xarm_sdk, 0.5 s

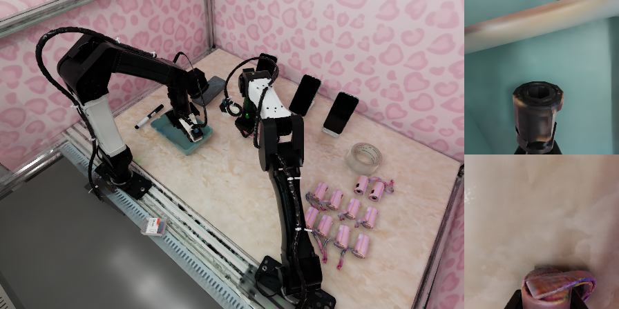R 382 56 18, 4 9 -100, 100 3 4, 31. L 265 248 22, -1 0 -100, -92 40 0, 13. Camera -169 -224 733, 49 31 -81, 53 -84 0
right.set_servo_cartesian([382.5, 56.4, 17.8, 177.7, -5.2, 92.0])
right.set_gripper_position(287)
left.set_servo_cartesian([264.7, 247.6, 21.9, 179.7, -0.1, -113.5])
left.set_gripper_position(121)

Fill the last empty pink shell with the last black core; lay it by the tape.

right.set_servo_cartesian([379.6, 53.0, 64.2, 178.0, -9.7, 85.2])
right.set_gripper_position(0)
left.set_servo_cartesian([263.0, 243.3, 82.0, 181.2, -2.6, -107.3])
left.set_gripper_position(0)
